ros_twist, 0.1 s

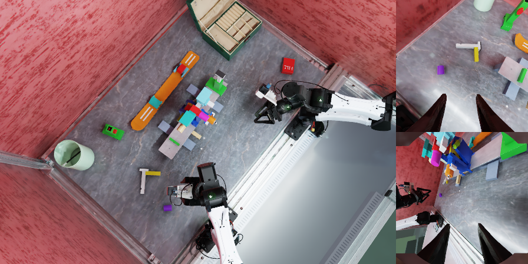R 160 -138 137, 45 73 -51, 24 -65 -72, 47. L 202 273 137, 51 35 -79, 63 -78 6, 49. Camera 149 255 1323, 13 -16 -98, -77 -64 0

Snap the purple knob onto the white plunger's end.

right_twist: {linear: {x: 0.000, y: 0.000, z: 0.000}, angular: {x: 0.00, y: 0.00, z: 0.00}}
right_gripper: {position: 0.047}
left_twist: {linear: {x: -0.008, y: 0.056, z: -0.055}, angular: {x: -0.06, y: 0.10, z: 0.05}}
left_gripper: {position: 0.050}
